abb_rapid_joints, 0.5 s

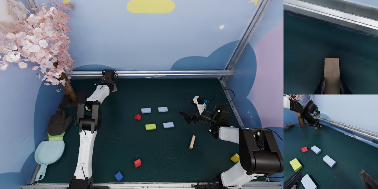R joints -4 91 34 41 -52 -13, 387 -201 149, 65 73 -19, 74 -67 -2, 95. L joints -6 148 125 -27 -18 -19, 640 281 29, 63 24 -74, 33 -94 -2, 24. Camera -112 56 876, 63 -1 -77, -1 -100 0
T_ROB_R: MoveAbsJ [-4.2,91.4,34.5,40.8,-51.6,-13.4], vmax, fine, tool0;
T_ROB_R: g_MoveTo 95.4;
T_ROB_L: MoveAbsJ [-6.5,148.2,124.7,-26.9,-18.3,-19.0], vmax, fine, tool0;
T_ROB_L: g_MoveTo 23.6;

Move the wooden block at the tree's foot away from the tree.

T_ROB_R: g_MoveTo 95.6;
T_ROB_L: MoveAbsJ [-6.8,149.6,123.7,-23.9,-18.9,-20.3], vmax, fine, tool0;
T_ROB_L: g_MoveTo 0.0;
